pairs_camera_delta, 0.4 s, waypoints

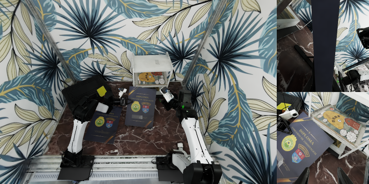R 164 37 772, -43 -30 85, 77 -62 17, 49. L -52 75 939, 100 -2 5, 5 -6 -100, 21. Camera 895, 3 -63 -78

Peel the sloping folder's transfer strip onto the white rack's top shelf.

R: position x=-40 y=+102 z=+26 rotation rx=+10.1 ry=-9.1 rz=-33.0 grip=+1 | L: position x=+3 y=-1 z=+1 rotation rx=+0.7 ry=+0.1 rz=-0.7 grip=-12
